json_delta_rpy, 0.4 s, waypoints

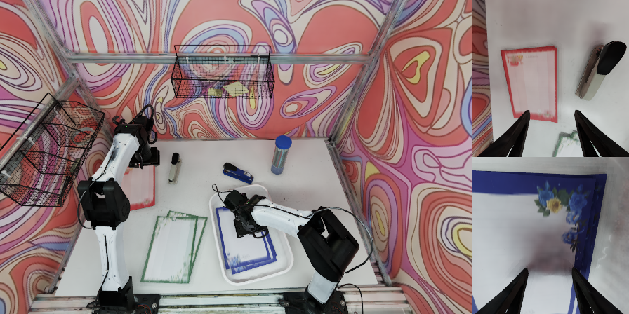R 248 -105 27, 19 -6 -98, 22 -97 10, 66. L 484 317 131, 21 18 -96, 18 -97 -14, 66. Camera -99 -41 883, 64 -1 -77, -1 -100 0

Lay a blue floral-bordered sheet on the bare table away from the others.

{"right": {"position": {"x": -3.7, "y": -4.6, "z": -4.8}, "rotation": {"roll": -1.1, "pitch": 0.5, "yaw": -0.4}, "grip": 0.73}, "left": {"position": {"x": -2.3, "y": 0.5, "z": 1.0}, "rotation": {"roll": -0.1, "pitch": 0.4, "yaw": 0.0}, "grip": 0.73}}
